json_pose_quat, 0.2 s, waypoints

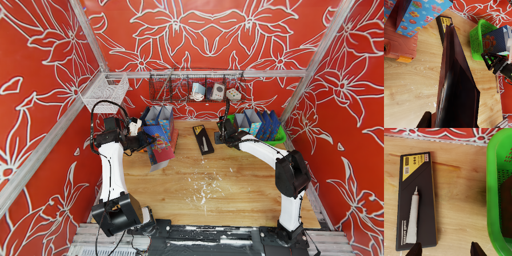R 457 -33 148, 68 16 -71, 20 -98 -3, 50. L 299 307 284, 58 -53 -62, -1 -77 64, 30. Camera -151 72 881, 67 6 -74, 7 -100 -2
{"right": {"position": [0.457, -0.033, 0.148], "rotation": [0.053, -0.922, -0.086, -0.375], "gripper": 0.050}, "left": {"position": [0.299, 0.307, 0.284], "rotation": [0.326, 0.896, 0.100, 0.286], "gripper": 0.030}}

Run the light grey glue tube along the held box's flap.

{"right": {"position": [0.454, -0.011, 0.127], "rotation": [0.037, -0.931, -0.083, -0.353]}, "left": {"position": [0.313, 0.289, 0.306], "rotation": [0.379, 0.858, 0.086, 0.335], "gripper": 0.027}}
